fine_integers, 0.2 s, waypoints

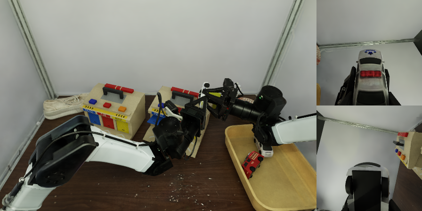R 363 -146 271, 41 91 11, 22 2 -97, 39. L 331 -135 264, 80 -55 25, -20 14 97, 39. Camera -177 16 669, 78 -1 -63, -1 -100 0
36259,-14621,27119,-14716,1641,-5044,3860,33067,-13549,26426,12077,6344,8136,3867

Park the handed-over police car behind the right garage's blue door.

36246,-14611,27172,-14670,1659,-5121,5950,33070,-13349,26426,12130,6362,8213,0
